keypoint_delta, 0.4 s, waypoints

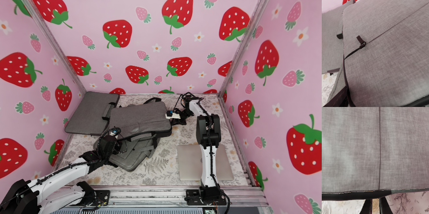R 64 816 515, -65 76 -10, -14 1 99, 12. L -307 782 377, -9 62 78, 91 37 -19, 71. Camera 879, -2 78 63, 100 2 0

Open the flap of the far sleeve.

R496500499497498511500498486 L518493516465487517469492483
